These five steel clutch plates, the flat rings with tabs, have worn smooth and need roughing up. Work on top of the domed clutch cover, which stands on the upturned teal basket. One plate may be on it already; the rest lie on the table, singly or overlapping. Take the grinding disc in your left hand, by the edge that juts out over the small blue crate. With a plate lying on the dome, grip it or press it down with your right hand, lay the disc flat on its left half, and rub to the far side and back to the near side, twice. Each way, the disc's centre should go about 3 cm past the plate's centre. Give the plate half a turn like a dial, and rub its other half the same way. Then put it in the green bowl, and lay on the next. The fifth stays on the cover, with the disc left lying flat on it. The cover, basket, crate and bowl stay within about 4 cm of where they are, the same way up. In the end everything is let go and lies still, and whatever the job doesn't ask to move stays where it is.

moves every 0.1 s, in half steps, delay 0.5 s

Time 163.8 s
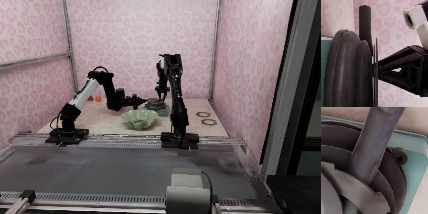C519 R502619603494600501600506497019 L477618606599496515496400500002

R505516488493498498490 L486506435497550503499
R505516488493498498490 L486506416501558504499
R505516488493498498490 L487504404503564503499
R505516488493498498490 L485504404503560503499
R505516488493498498490 L485502406505558503499
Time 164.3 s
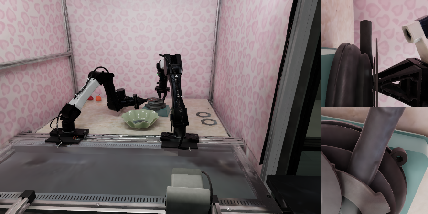C519 R502619603494600501600506497019 L477618609598496520496400502002

R505516488493498498490 L485500425507544502499
R505516488493500498490 L486498443506534500499
R505516488493500498490 L487496460508524500499
R505516488494500500490 L488494468511518496499
R505516488494500500490 L489496497508500498499
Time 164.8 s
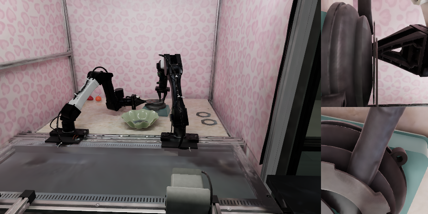C519 R502619603494600501600506498019 L475618599600497495497400501002

R505516488493500498490 L491498524506486498499
R504516486493500498490 L490498549502470499499
R504516486493500498490 L491498570497458499499
R504516486493500498490 L495498585496446499499
R504516486493500498490 L495500598493438498499
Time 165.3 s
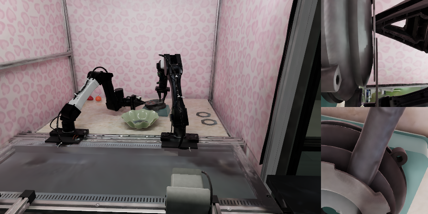C519 R502619603494600501600506498019 L475619594599497483497400499002

R504516486493500498490 L494500596493436498499
R504516486493498498490 L491500593493438498499
R504516486493498498490 L491500572496450499499
R503516484493498498490 L488500556496460499499
R503516484493498498490 L488500543494470500499
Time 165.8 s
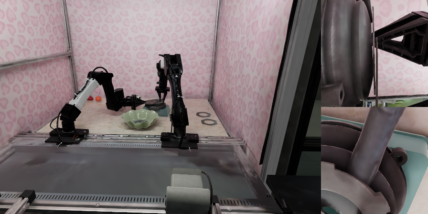C519 R502619603494600502600506498019 L476619599600496495496400498002

R503516484491498499490 L487500533491478499499
R503516484491498499490 L489502504492500500499
R503516484491498499490 L487504479492520502499
R504516486494498500490 L488506454495536504499
R504516486494498500490 L487506431497550505499
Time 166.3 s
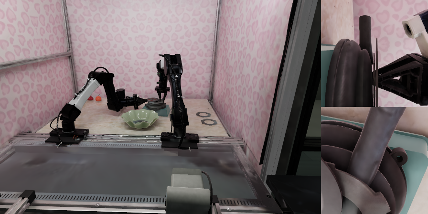C519 R502619603494600502600506498019 L477618608598496520496400500002

R504516486494498500490 L486506414499560504499
R504516486491498499490 L486504402499564504499
R503516484491498499490 L487504418499552504499
R504516486493500498490 L488502420501548504499
R503516489494500500490 L487500424503544503499
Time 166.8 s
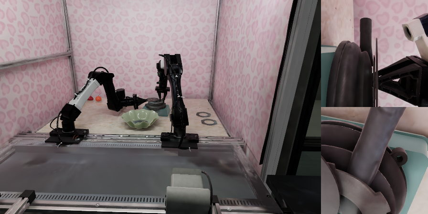C519 R502619603494600502600506498019 L477618608598496518495400501002

R505516488494500500490 L486500435501538502499
R504516486493500498490 L487498445503532501499
R504516486493500498490 L488496456504526501499
R504516486493500498490 L489496464508520500499
R504516486493500498490 L489494470511516496499
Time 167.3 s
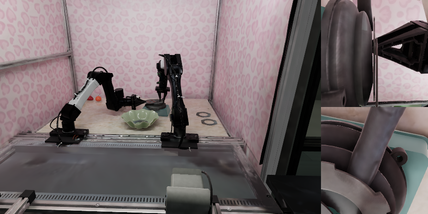C519 R502619603494600502600506498019 L475618599600497494497400500002

R504516486491500499490 L493478483504508499499
R504516486493500498490 L496460495496500501499
R504516486493500498490 L497460497
R505516488493500498490 L497462497
R504516486493500498490 L496464495
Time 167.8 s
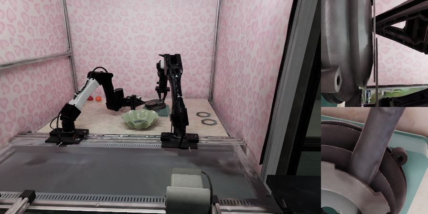C519 R502619603494600502600506499019 L475619594599497483497400499002

R504516486493500498490 L496464495
R504516486493500498490 L496464495
R504516486493500498490 L496466495
R504516486491500499490 L497466497505502496499
R504516486491500499490 L497468499507500496499
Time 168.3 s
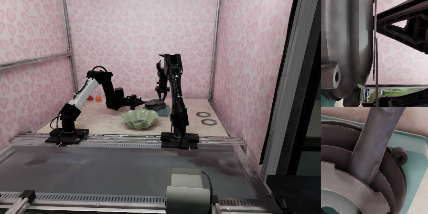C519 R502619603494600502600506499019 L475618594599498483499400502002

R504516486493500498490 L498470501509500495499
R503516489494500500490 L498472501510502493499
R503516489494500500490 L501476502510502493499
R504516486493500498490 L501484502511500495499
R504516486493500498490 L501486504509500495499
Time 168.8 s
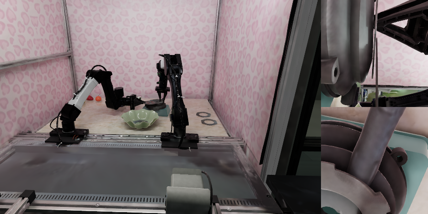C519 R502619603494600502600506499019 L474618593599500484500400505002

R504516486491500499490 L499490504507500496499
R504516486491500499490 L501490504507500496499
R504516486493500498490 L501494504
R503516489494500500490
R503516489494500500490
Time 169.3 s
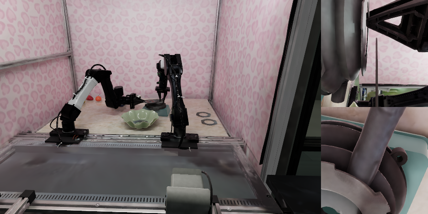C519 R502619603494600502600506499019 L474615593599499483499400504002

R504516486493500498490 L500504500
R504516486493500498490 L500506500
R504516486493500498490 L500506500
R504516486493500498490 L500506500
R504516486493500498490 L500506500
